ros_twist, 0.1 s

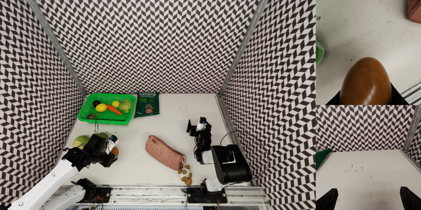R 379 -298 125, 99 -5 -16, -5 -100 -2, 93. L 170 207 107, 33 -24 -91, -53 -85 3, 51. Camera -110 -61 890, 64 1 -77, 0 -100 -1

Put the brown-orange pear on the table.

right_twist: {linear: {x: 0.000, y: 0.000, z: 0.000}, angular: {x: 0.00, y: 0.00, z: 0.00}}
right_gripper: {position: 0.093}
left_twist: {linear: {x: -0.032, y: -0.004, z: -0.119}, angular: {x: 0.08, y: 0.10, z: -0.04}}
left_gripper: {position: 0.045}
